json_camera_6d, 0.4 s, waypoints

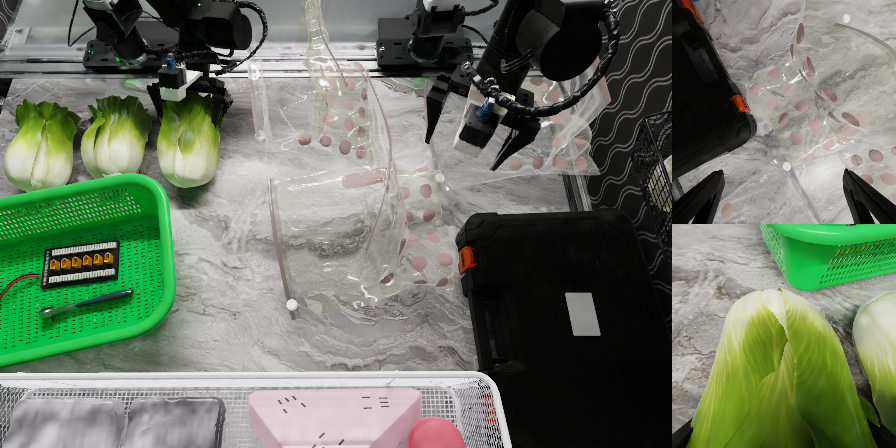R -272 -183 799, -14 97 20, -99 -14 -1, 92. L 173 -106 585, -23 72 65, -90 -41 14, 92. Camera 716, 0 -38 -92
{"right": {"position": [-0.272, -0.183, 0.799], "rotation": [-0.024, 0.203, -0.979, -0.990, -0.140, -0.005], "gripper": 0.092}, "left": {"position": [0.173, -0.106, 0.585], "rotation": [-0.367, 0.557, -0.745, -0.902, -0.410, 0.138], "gripper": 0.092}}

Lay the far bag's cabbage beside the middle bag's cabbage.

{"right": {"position": [-0.275, -0.217, 0.753], "rotation": [0.062, 0.288, -0.956, -0.985, -0.138, -0.105], "gripper": 0.093}, "left": {"position": [0.173, -0.106, 0.585], "rotation": [-0.366, 0.559, -0.744, -0.902, -0.410, 0.136], "gripper": 0.093}}
